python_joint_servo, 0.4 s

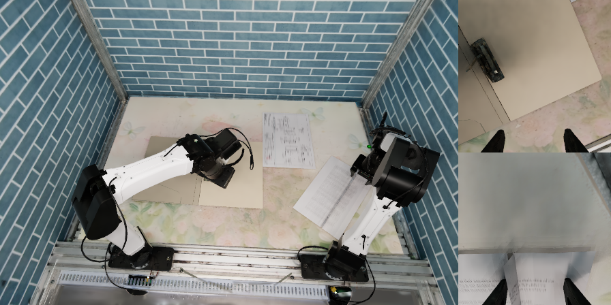R joints -26 116 76 -48 0 12, 331 -464 15, 3 -1 -100, -61 -79 -1, 52. L joints -49 88 73 -57 -8 -22, 235 62 160, 30 -14 -94, -44 -90 0, 55. Camera -181 3 906, 56 4 -82, 5 -100 -1
right.servo_j([-0.450, 2.020, 1.320, -0.838, -0.005, 0.202])
right.gripper.move(0.052)
left.servo_j([-0.860, 1.535, 1.273, -0.999, -0.132, -0.384])
left.gripper.move(0.055)

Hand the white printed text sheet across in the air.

right.servo_j([-0.453, 2.075, 1.280, -0.796, -0.016, 0.202])
right.gripper.move(0.000)
left.gripper.move(0.056)
